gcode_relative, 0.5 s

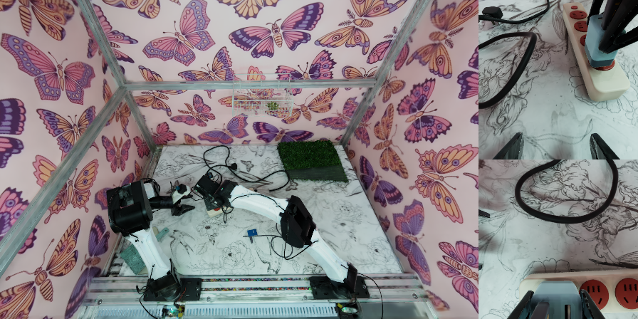R 329 168 79, 46 21 -86, 39 -92 -1, 40. L 343 285 37, 27 -82 -50, -95 -31 -1, 57. Camera -121 60 871, 66 0 -75, -1 -100 0

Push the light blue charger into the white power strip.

T1 G91 G1 X1.9 Y-4.0 Z0.3 A0.0 B-0.1 C0.1 S0.0
T2 G91 G1 X0.0 Y0.0 Z0.0 A0.0 B0.0 C0.0 S57.6
